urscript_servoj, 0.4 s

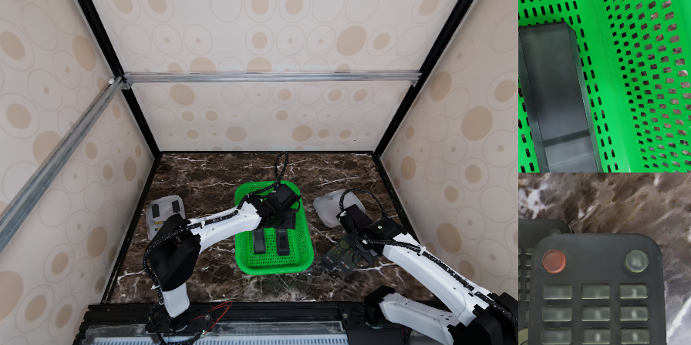R joints 27 60 44 -65 27 75, 190 -296 124, 32 -35 -88, -76 -64 -3, 47. L joints -52 102 77 -35 -5 -42, 285 -34 129, 38 -34 -86, -20 -94 28, 66. Camera -129 65 881, 65 -1 -76, -1 -100 1
servoj([0.4658, 1.0459, 0.7626, -1.1344, 0.4773, 1.3068]) # right
rq_move(126) # right
servoj([-0.9042, 1.7840, 1.3393, -0.6071, -0.0900, -0.7411]) # left
rq_move(76) # left

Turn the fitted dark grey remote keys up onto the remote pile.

servoj([0.4960, 1.0771, 0.7267, -1.0898, 0.5985, 1.3527]) # right
rq_move(250) # right
servoj([-0.9439, 1.9297, 1.4839, -0.7990, -0.2183, -0.8719]) # left
rq_move(78) # left
